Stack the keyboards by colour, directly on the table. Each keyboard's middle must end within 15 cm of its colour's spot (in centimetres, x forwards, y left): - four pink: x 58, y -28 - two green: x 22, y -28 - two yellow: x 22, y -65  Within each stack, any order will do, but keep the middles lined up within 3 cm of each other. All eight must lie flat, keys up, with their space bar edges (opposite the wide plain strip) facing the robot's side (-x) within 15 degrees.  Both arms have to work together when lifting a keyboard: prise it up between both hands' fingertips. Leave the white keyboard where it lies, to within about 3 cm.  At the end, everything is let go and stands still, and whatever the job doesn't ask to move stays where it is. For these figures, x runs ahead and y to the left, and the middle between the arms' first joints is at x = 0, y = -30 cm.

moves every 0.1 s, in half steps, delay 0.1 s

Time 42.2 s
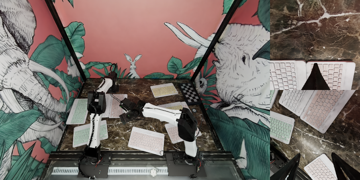C550 R488694344466592520580518557079 L455713420499596528600501501000

L499504521498502499500
L499510516501502498500
L498516511503502499500
L497524501
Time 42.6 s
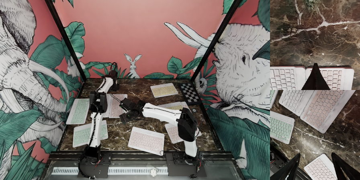C550 R488694344466592520580518557079 L456713425499596529600501501000

L496530495
L496530488496502500500
L495516492
L496508495
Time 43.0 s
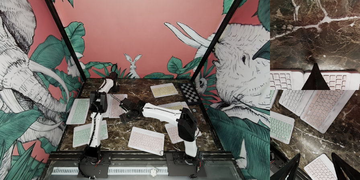C550 R488694344466592520580518557079 L456718424499596529600501501000

L498512489
L496516483496502500500
L496510483
L495510482
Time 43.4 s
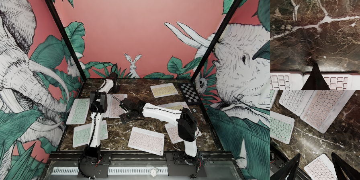C550 R488694344466592520580518557079 L456719425499595530600501501000

L495510482
L495510482494502498500
L495510482493502500500
L495510482493502500500
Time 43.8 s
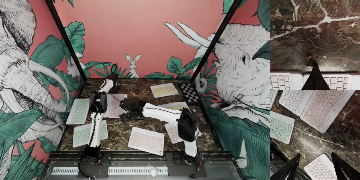C550 R488694344466592520580518557079 L456719425499595530600501501000

L496510483493502500500
L496510483493502500500
L496510483493500500500
L495510485493500500500
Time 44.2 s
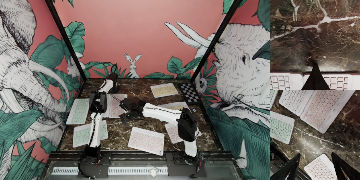C550 R488694344466592520580518557079 L456719425499595531600501501000

L495508485493500500500
L497508486493500500500
L497508486493500500500
L497508486494500501500
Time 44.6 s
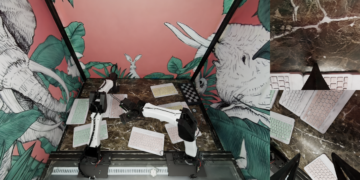C550 R488693344466592520580518557079 L456719424500595531600500500000

L497508486494500501500
L496508488494498501500
L498508492
L498508492
L498508492
L498508492
L498508492
L498508492
L498508492
L498508492
L498508492
L498508492
L500506486
L500502478494500501500
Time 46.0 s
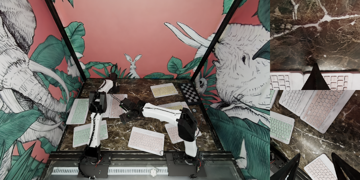C550 R488693344466592520580518557079 L456719424500595530600500500000

L498502466489500502500
L500500460486500503500
L501496461489500502500
L501490461493498503500
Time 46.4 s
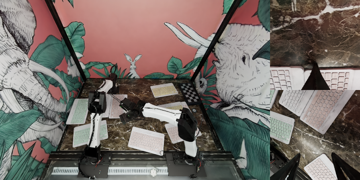C550 R488693344466592520580518557079 L455719420499596526600500500000

L504490460496500502500
L506488461497500501500
R510502495501496498500 L506492464494500501500
R522502488502494497500 L506496464493500500500
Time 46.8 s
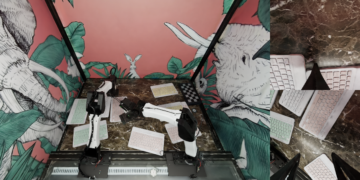C550 R488693344466592520580518557079 L454719411498598520600502500000

R541504476503486495500 L508492495502500501500
R559500467506482494500 L506486520509498501500
R563486464508478498500 L508470521509500501500
R556472467511476502500 L508452514509500501500
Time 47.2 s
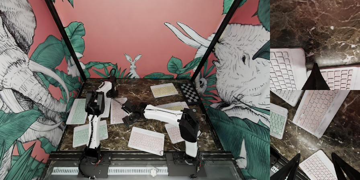C550 R495698340471594517579513561079 L454719408498599517600502500000

R550476470512476503500 L504442493507504504500
R550486470509476501500 L504430479510506506500
R539492475507480500500 L504426479513506506500
R535494479506482502500 L504424472515510507500
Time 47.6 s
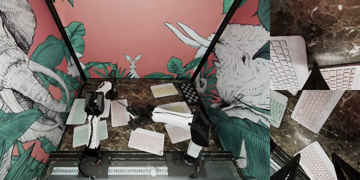C550 R504696335471594517572510568079 L452719400496600507600505499000

R535494479506482502500 L503424476519512507500
R539496475506482502500 L505428470519514507500
R528492482505486503500 L510432499525512506500
R528492482505486503500 L511438502527512506500
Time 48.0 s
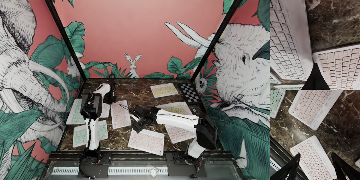C550 R509697332472594517567507574079 L450715385492600498600508495000

R531494482505484503500 L508448495525512506500
R541500476504484500500 L506452475521514508500
R531496482503486502500 L510450504527512506500
R528496482505486503500 L510454504527512506500
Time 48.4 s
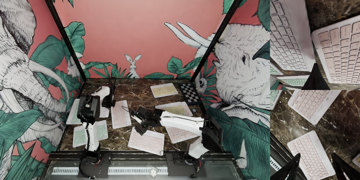C550 R514697330472595516563505578079 L449714373488599493599512490000

R532500480503486502500 L507460497526512504500
R541504474504484500500 L504468479522514507500
R529500481503488502500 L507466504526512504500
R528500482503488502500 L508468510527512506500
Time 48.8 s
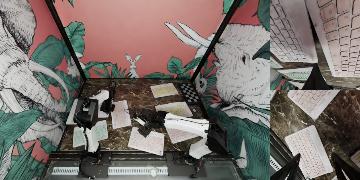C550 R519698327472595516559503581079 L447713362484598488598515484000

R525502483503488502500 L509474515528510504500
R529504481502488501500 L509478508526510504500
R525502483502488501500 L511478516527510503500
R519500486503490502500 L512476534531508500500
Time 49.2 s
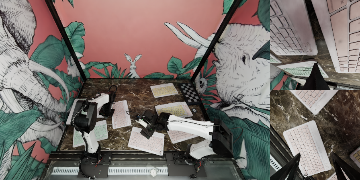C550 R523698325473595516555502584079 L446714353480597485596517480000

R517502487502492501500 L511478538532508499500
R517502487501492503500 L513480544532506499500
R515500488501494503500 L514482545532506499500
R515500488501494503500 L517484548532506499500
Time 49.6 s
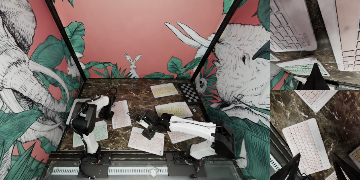C550 R524699324473595516553501585079 L445714348478596483596518477000

R514500490501494503500 L517484548532506499500
R515502488501494503500 L517482548533506497500
R515504488499494502500 L517482548533506497500
R513502491 L516480553533506497500
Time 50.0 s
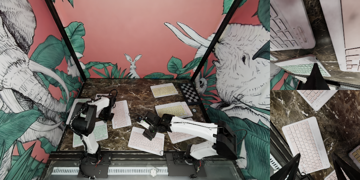C550 R526699323473595516551500586079 L445715345476596482595519476000

R510500492 L516478560533504497500
R508500491 L517478566534504495500
R508500491 L518478564534504495500
R508500491 L518478564534504495500
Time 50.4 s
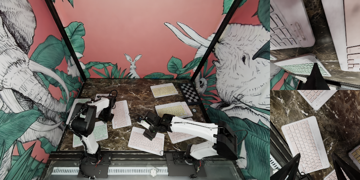C550 R526699323473595516551500586079 L445716345476595482595519475000

R507500493 L518478564534504495500
R503500495 L516480557529504495500
L512486548523502498500
L510492537515500498500
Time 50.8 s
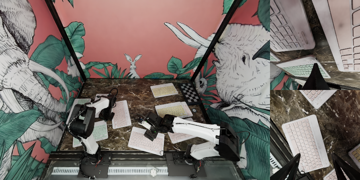C550 R527699323472595516550500587079 L446714349477597491595520476000

L505494525510500499500
L502498511
hold
hold
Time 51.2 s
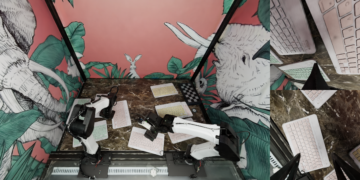C550 R527699322472595515550501587079 L447713353477597497595521476000

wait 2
L512502470496496500500
L523504446494494498500
L523506439492494497500
L524510432492494497500
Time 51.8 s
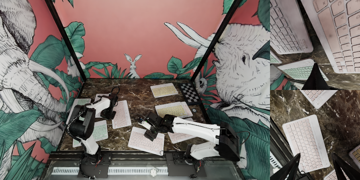C550 R527699322472595515550501587079 L450713351477597498595522476000

L524512440493492496500
L525514442495494497500
L517522459495494497500
L507526474495494497500
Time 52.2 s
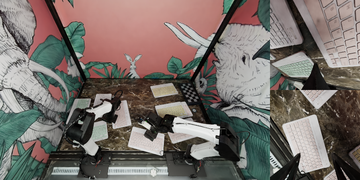C550 R527699322472595515550501587079 L454713344477597498594521475000

L501528484497494498500
L500530486495496497500
L499532483494496498500
L500534481491496499500
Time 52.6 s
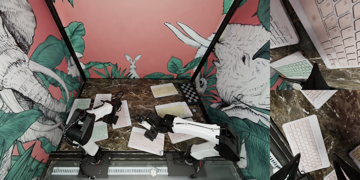C550 R527699322472595515550501587079 L454715343478598499595521475000

L498532480491496499500
L501532477488496500500
L503532476488496500500
L502528478488496500500
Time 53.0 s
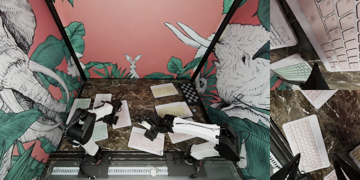C550 R527699322472595515550501587079 L455716343478598499595521476000

L501524477488496500500
L501520477490496501500
L500520478491496499500
L500520478491496499500
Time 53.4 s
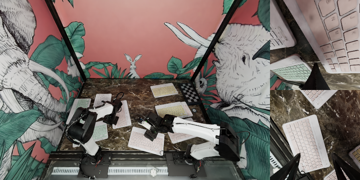C550 R527699322472595515550501587079 L455717343478598499595521476000

L498520477490496501500
L497516479490498501500
L499510487493498500500
L499508490
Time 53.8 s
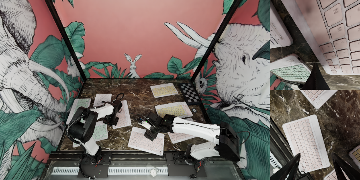C550 R527699322472595515550501587079 L455719342478597496595521476000

L499508490
L499508490
L499508490
L499508490
L499508490
L499508490
L499508490
L499508490
L499508490
R502498501499508502500 L508506491
R505496503496516502500 L519502493
R509494508492530502500 L538502493492498497500
R512492510489540502500 L554502494492496495500
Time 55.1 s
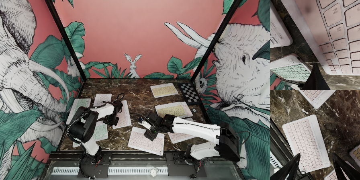C550 R527699323471595515553502585079 L455719342476597496595522477000

R513490509486548503500 L568502494489494491500
R512486510485550505500 L579502496490492489500
R509484513485554505500 L587500501490490486500
R506480516487554506500 L591500506492490486500
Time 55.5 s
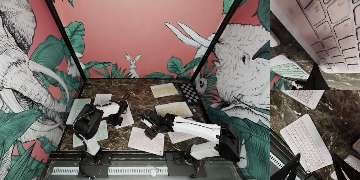C550 R530699324474595515569508572079 L464719341476597491595521476000

R502480515487554506500 L590500512491492487500
R502484515488554504500 L585500516493494488500
R500490519488554504500 L581500521494496491500
R498494522486556503500 L578500523494496491500
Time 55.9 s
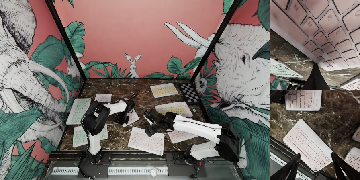C550 R530697326474595516585515551079 L476719343479597487596517477000

R496500526487556501500 L565502528497498493500
R493502526487556501500 L556502531500500493500
R487502527487556501500 L526496514499502497500
R485504531487556501500 L505490503
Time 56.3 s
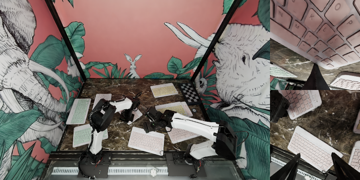C550 R529697328476596516594520527079 L485719347481597486596515477000

R482506536487556501500 L496472502500504500514
R481510538490556501500 L495452508499506497506
R477512540490556501500 L492440531501514491508
R471512541490556501500 L493430555504522483500
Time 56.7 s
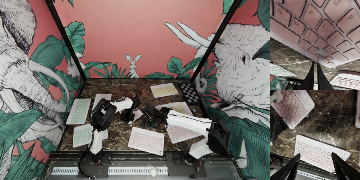C550 R526698333478596516598522500079 L486717347481597485596515475007

R468512546492554502500 L486438579505530477517
R467514548493554503500 L480448587504536474513
R476512537494542501500 L486462567502534478507
R474514540494542501500 L487476565500538478514
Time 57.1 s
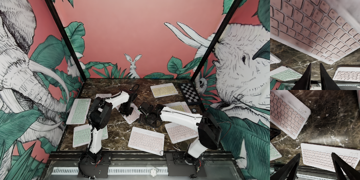C550 R521701338480597516594523475079 L484710359490599490594506467022

R470514543494542501500 L490486567498542477513
R473512539497536501500 L491494558498536480507
R471514541496538500500 L489494566500538478513
R470512543496542500500 L490494572499542476513
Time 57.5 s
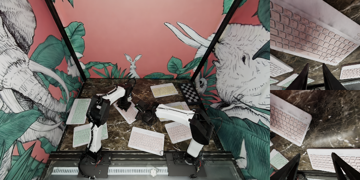C550 R517702343481597516588524458079 L481708370498600492589498454038

R474510540497536498500 L496492566501536477508
R477516540495540497500 L492496568501538477514
R477520540495540497500 L491496563499538476513
R480520539493536496500 L495496561501536477507
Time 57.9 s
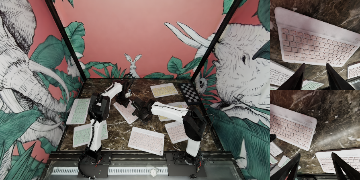C550 R510703349480596518578526443079 L480708381507599492580490441057

R485524535494534494500 L493502552500532478511
R490524527494530494500 L494502539498530480511
R491524525495528492500 L498502537499528483506
R494524520495524492500 L497502531499524483500
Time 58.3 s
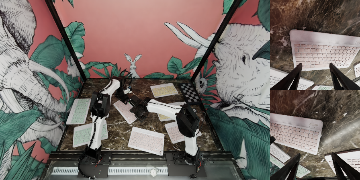C550 R506705355481596518568526432079 L478709391515599492571484431070

R499520516495518492500 L497498519499520487500
R503522514496516491500 L498500515498516489507
R504522512496514491500 L499502513498514489507
R501526513496512491500 L498504515498512489500
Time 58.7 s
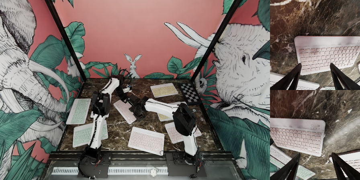C550 R504706357482597519562526426079 L478710394519598491565481426075

R502528511496512491500 L496508514498512489500
R502526511496510491500 L496506514499510490500
R502524511498510492500 L497504512499510490500
R506520509498508492500 L499500509500508493500
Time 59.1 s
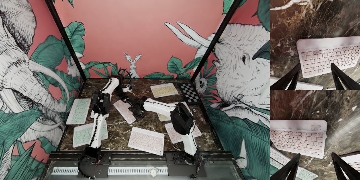C550 R503708358483597518559525423079 L477711397521597490561479424077

R507518507498506492500 L500498507500506493500
R507516507500504493500 L500498504500504493500
R506514506501504491500 L498498503500504493500
R507516504499502490500 L498498503499504494500
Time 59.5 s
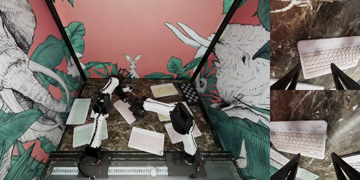C550 R503709359483597518557525422079 L478711397521597490560479423077

R507514504501502491500 L498498503499504494500
R506514502498502492500
R508508498499502494500
R504504498
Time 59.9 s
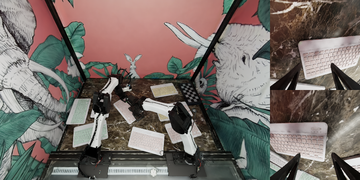C550 R503710359486597518557523421079 L477711398523597489558477422077

hold
hold
hold
hold
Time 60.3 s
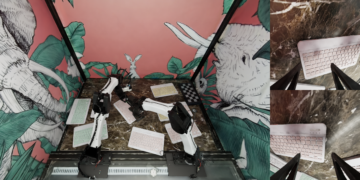C550 R504710359487597518557522421079 L477711398524596489558477422077

hold
R493504507501490503500 L482508505500492504500
R487508513501484503500 L469514508497486508500
R485510512501484503500 L466516509497486508500
R486516510501488503500 L476520511500490507500
R491520506500494504500 L492518509502494504500
R491522504500496504500 L501520506
